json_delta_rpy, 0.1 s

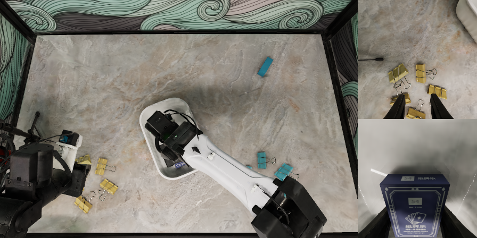R 288 -1 24, 8 2 -100, 39 -92 1, 58. L 230 263 128, 42 -11 -90, -23 -97 1, 36. Camera 166 -4 753, 30 1 -95, 0 -100 -1

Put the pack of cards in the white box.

{"right": {"grip": 0.17}, "left": {"position": {"x": 0.5, "y": -0.2, "z": 0.2}, "rotation": {"roll": -0.3, "pitch": -0.1, "yaw": -0.2}, "grip": 0.39}}
